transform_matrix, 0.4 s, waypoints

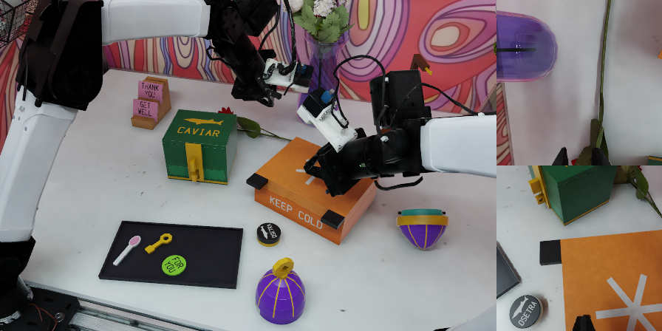R 292 -95 126, 38 69 -62, 88 -48 0, 0. L 487 19 129, 46 -31 -84, -87 4 -49, 15. Camera -243 -130 566, 74 20 -64, 26 -97 0
right matrix: 0.296 0.877 0.378 0.292 0.544 -0.480 0.688 -0.095 0.785 0.002 -0.619 0.126; gripper: 0.000
left matrix: -0.179 -0.872 0.455 0.487 -0.951 0.035 -0.307 0.019 0.251 -0.488 -0.836 0.129; gripper: 0.015

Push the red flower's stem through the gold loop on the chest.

right matrix: 0.295 0.878 0.378 0.292 0.543 -0.479 0.690 -0.095 0.786 0.002 -0.618 0.127
left matrix: -0.174 -0.909 0.378 0.502 -0.961 0.073 -0.268 0.008 0.216 -0.410 -0.886 0.067; gripper: 0.016
